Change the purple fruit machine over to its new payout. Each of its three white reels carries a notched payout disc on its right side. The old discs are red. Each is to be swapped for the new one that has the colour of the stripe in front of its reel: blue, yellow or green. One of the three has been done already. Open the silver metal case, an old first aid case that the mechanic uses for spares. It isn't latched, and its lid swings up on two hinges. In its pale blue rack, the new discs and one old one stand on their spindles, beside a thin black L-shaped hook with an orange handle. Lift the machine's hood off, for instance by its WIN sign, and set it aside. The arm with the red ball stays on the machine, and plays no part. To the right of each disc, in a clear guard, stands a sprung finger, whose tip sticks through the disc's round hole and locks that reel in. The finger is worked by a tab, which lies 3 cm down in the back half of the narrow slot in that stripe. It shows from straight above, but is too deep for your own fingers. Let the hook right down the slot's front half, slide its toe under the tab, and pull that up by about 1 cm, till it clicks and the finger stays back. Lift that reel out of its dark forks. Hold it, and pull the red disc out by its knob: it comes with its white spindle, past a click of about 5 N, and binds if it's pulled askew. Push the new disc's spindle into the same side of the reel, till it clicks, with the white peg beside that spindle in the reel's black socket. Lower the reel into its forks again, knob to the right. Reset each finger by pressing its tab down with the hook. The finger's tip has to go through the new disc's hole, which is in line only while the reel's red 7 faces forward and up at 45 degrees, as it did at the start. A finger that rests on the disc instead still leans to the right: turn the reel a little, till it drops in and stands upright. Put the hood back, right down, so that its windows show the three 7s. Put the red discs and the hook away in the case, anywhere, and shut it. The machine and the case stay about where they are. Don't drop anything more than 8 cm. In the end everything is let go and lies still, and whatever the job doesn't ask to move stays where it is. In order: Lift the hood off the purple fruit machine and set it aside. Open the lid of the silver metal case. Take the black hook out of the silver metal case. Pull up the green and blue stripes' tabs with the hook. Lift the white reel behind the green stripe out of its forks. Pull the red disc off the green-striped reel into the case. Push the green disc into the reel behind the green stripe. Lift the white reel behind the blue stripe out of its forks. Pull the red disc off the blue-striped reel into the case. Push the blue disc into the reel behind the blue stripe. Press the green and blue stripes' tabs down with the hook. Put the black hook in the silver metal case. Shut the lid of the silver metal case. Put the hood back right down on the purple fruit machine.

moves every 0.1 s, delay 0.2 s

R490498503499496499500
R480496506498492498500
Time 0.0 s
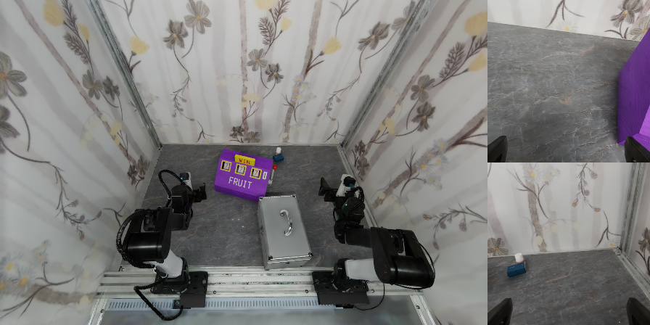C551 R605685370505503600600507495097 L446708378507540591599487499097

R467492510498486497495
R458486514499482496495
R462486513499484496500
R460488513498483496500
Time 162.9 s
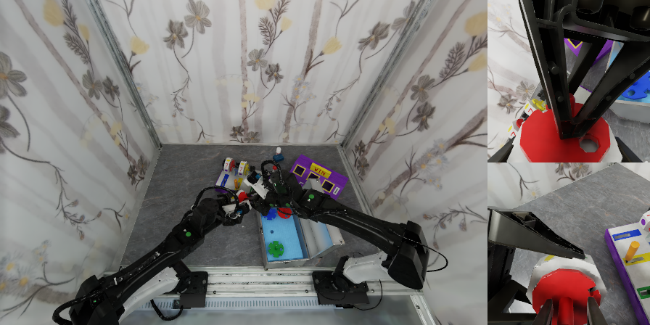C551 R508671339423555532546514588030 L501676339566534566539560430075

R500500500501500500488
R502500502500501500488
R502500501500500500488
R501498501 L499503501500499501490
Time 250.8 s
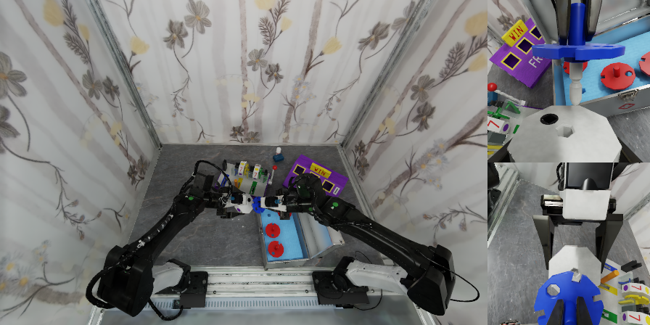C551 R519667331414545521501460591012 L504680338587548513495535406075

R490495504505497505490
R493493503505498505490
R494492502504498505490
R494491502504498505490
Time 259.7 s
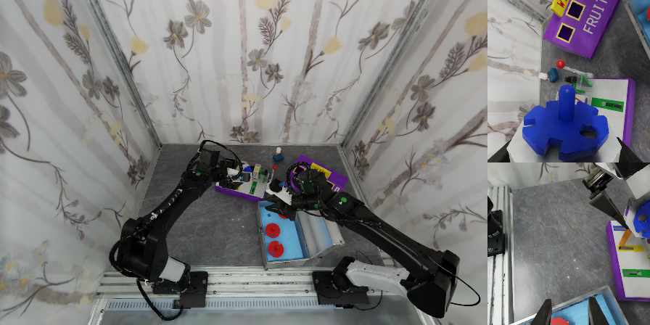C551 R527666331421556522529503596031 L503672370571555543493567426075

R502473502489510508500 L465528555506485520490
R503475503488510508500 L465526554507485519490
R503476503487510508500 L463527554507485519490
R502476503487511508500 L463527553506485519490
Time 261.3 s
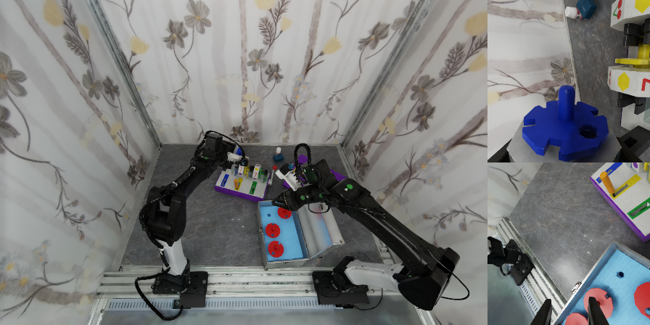C551 R534664332429568519564550558031 L494678404547555569482583447075

R500477498485510509500 L475535506492490507490
R499478498488508509500 L478532504493491507490
R497478497493505509500 L484523501495493505490
R496478498498502508500 L491512498497496503490
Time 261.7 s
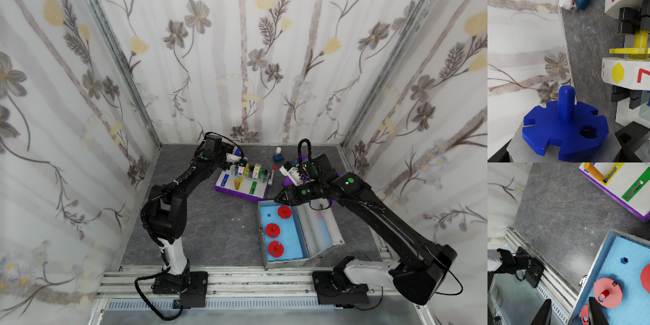C551 R536663333431571515571560537031 L489685406541559570482580443075

R495477499501500508500 L496503499
R494476500503499508500
R494476501504499508500
R494477501504498508500
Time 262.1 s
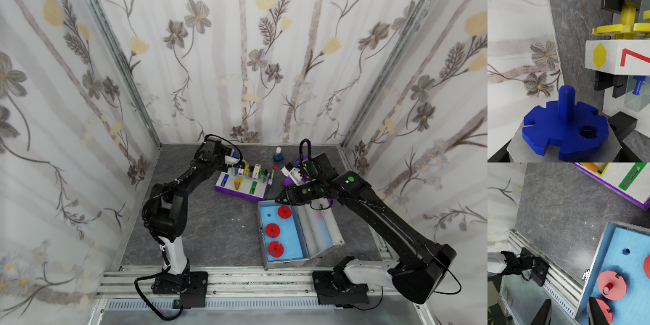C551 R536664332432572514572562531031 L487688405537562569482578440075

R495479501504498508500
R496485501504499506500 L501498500
R497490500503499504500 L501498500
R498493500503500502500 L501498500
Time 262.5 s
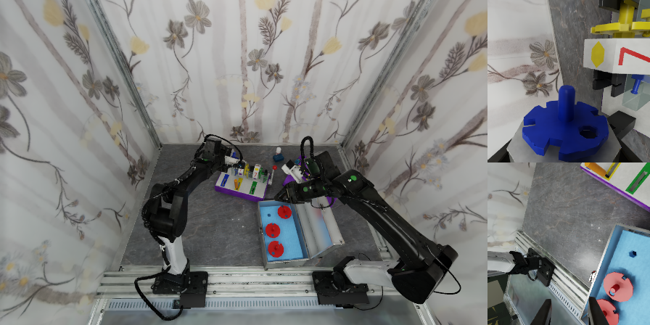C551 R535660332429569514569565532031 L487688405536562569482578440075

R499495500 L501498500
R500497500 L501498500
R500499501 L501498500
L501498500
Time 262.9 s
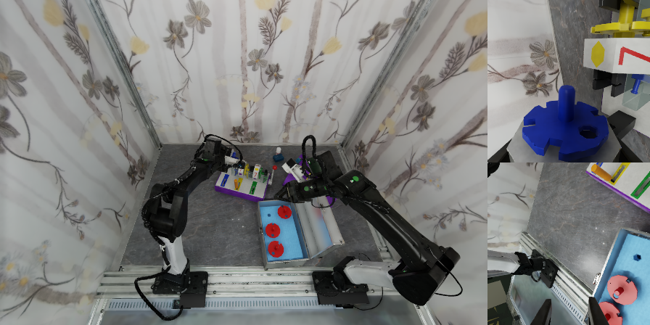C551 R535658332427566515567566534031 L487688405536562569482578440075

L501498500
hold
hold
L501498500
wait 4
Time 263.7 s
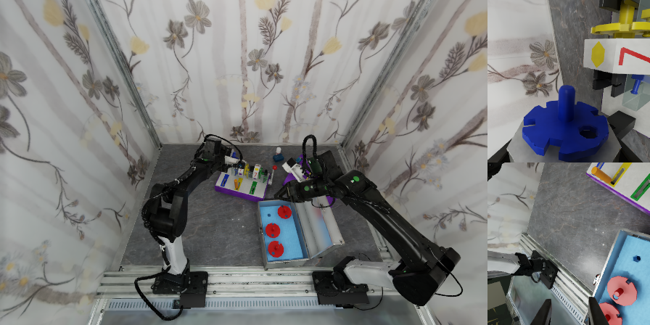C551 R535658332427566516567566534031 L487688405537562569482578440075

L499501500499500500490
L497504500
L497505500499499501490
L497508500498499501490
L498511500497500501490
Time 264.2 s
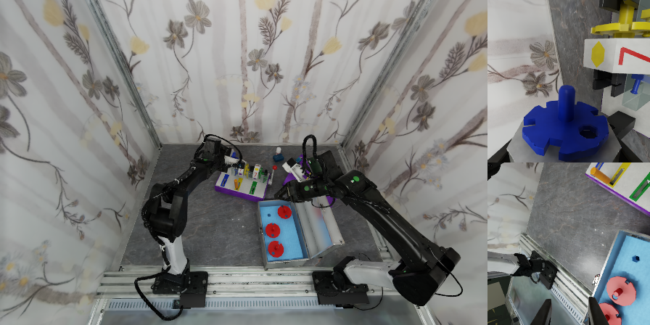C551 R535658333427566516567566534031 L487688405537562569482578440075

L498513500497500501490
L497516500496499502490
L497518501496499502490
L497519501496499502490
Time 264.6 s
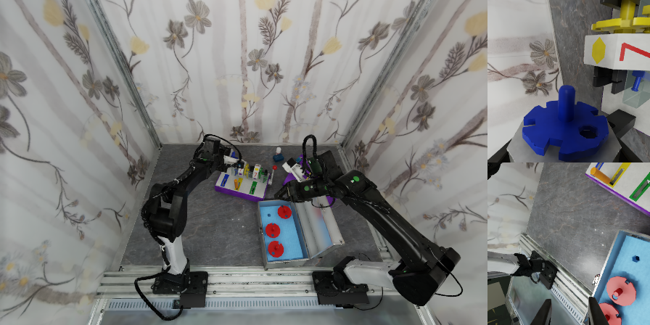C551 R535658333427566516567566534031 L486688406537562569483578439075

L495518501496499502490
L492516502496498502490
L492515501497498502490
L493516501496498502490
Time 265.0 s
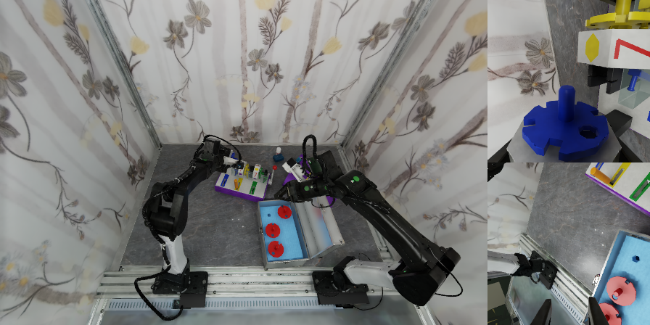C551 R535658333427566516567566534031 L485690406536564568483577438075

L495518500496499502490
L495521500495499502490
L495522500495499502490
L496524500495499503490
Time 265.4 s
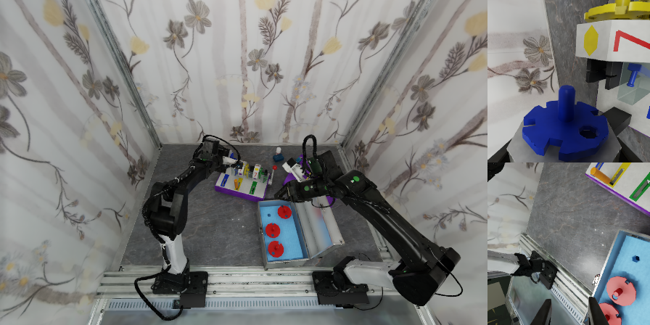C551 R535658333427566516567566534031 L485691406536564568483576437075

L496524500495499503490
L497522500495499503490
L497521500496499503490
L498521500496499503490
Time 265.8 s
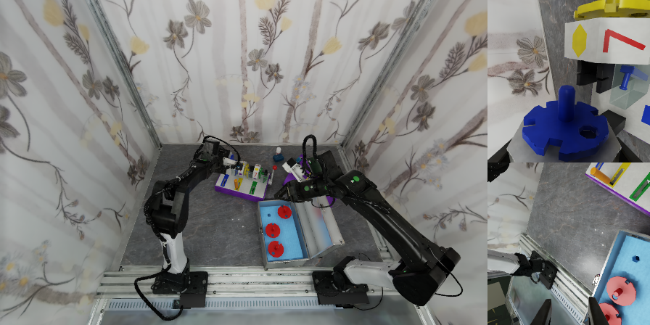C551 R535658333427566516567566534031 L485694406536566566483574435075

L498520499496499503490
L498520500496499503490
L499521500496499503490
L499520500496499503490
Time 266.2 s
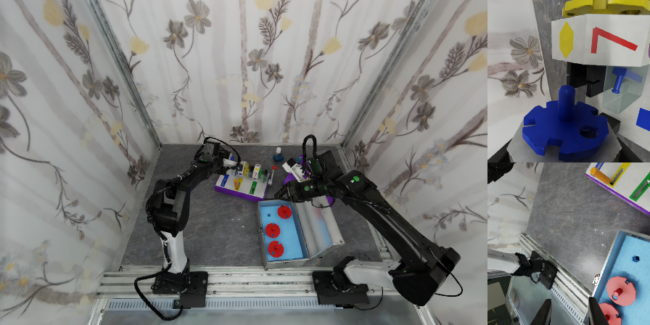C551 R535658333427566516567566534031 L485697406536567565482573434075

L500520500496499503490
L500519501496499503490
L500518501497499503490
L500518501497499503490
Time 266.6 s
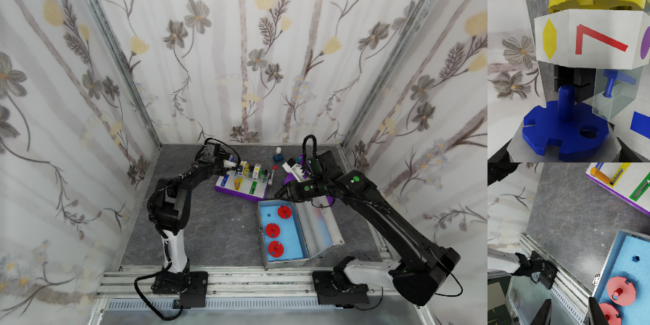C551 R535658333427566516567566534031 L485700406535569563482571432075

L501519501496499503490
L500520501496499503490
L500517501496499503490
L500512501497499503490
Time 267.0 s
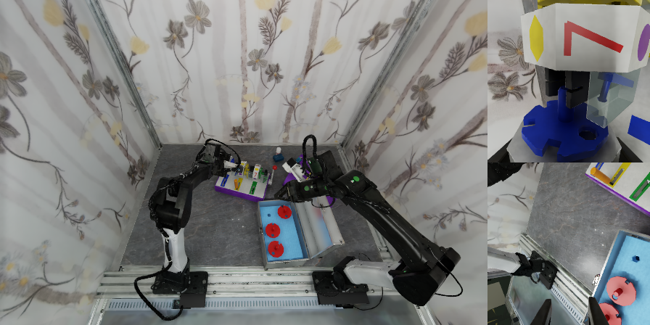C551 R535658333427566516567566534031 L485703407535570562482570431075

L500509501498499503490
L500508500498499503490
L499508501498499503490
L499508501498499503490
L498507501499499503490
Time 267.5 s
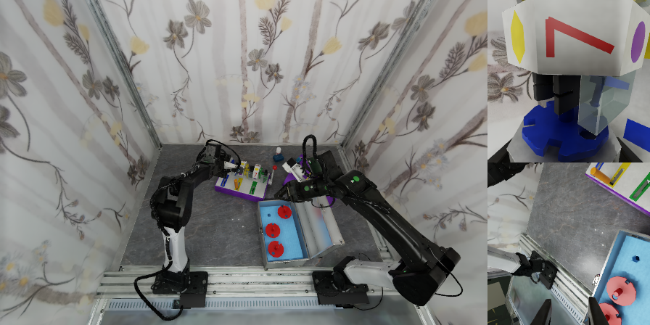C551 R535658333427566516567566534031 L485704407535571561481569430075

L498506500
L498504500
L499502499
L499502499
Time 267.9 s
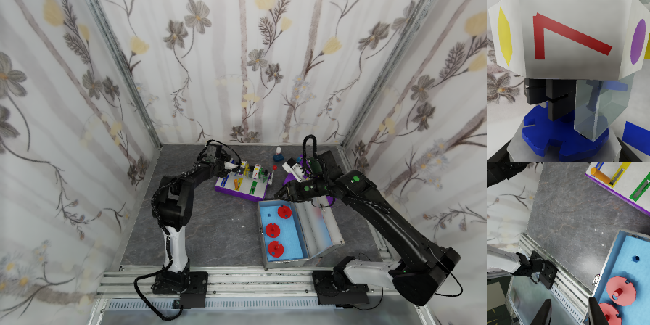C551 R535658333427566516567566534031 L485706407534572561481568430075

hold
L499502499
hold
hold
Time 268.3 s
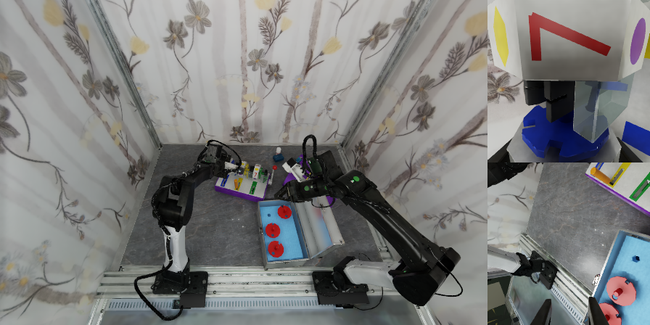C551 R535658333427566516567566534031 L485706407533572561480568430075

hold
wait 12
L500500500499500500522
L500500500499500500522
L500500500499500500520
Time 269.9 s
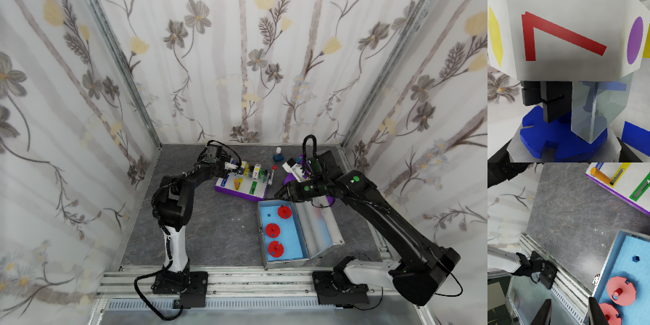C551 R535658333427566516567566534031 L485706407533572561480568430075

hold
hold
hold
L502499501
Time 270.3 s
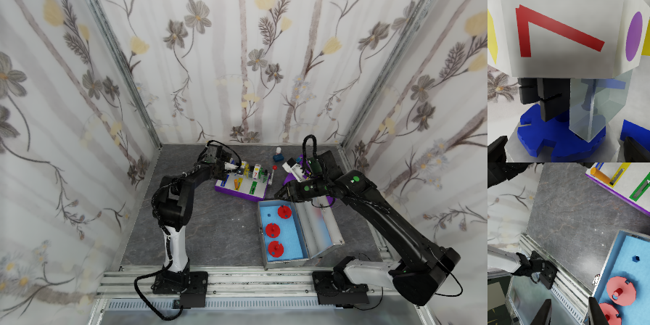C551 R535658333427566516567566534031 L484706407532573561480568429096

L499493496501500499500
L497486492502500499500
L495481488503499498500
L493475484504499498500
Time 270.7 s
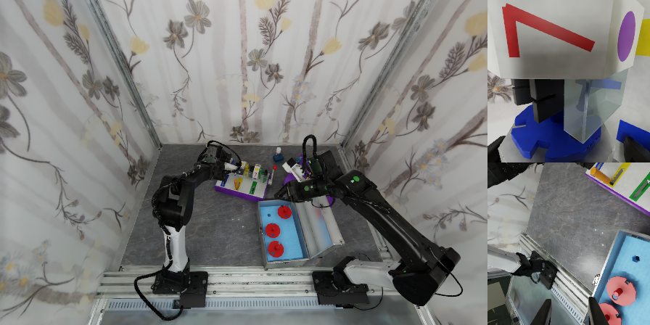C551 R535658333427566516567566534031 L484707406532573560480567429096

L492463484505499498500
L491457483504499498500
L491458482501494495494
L491463479498490492494
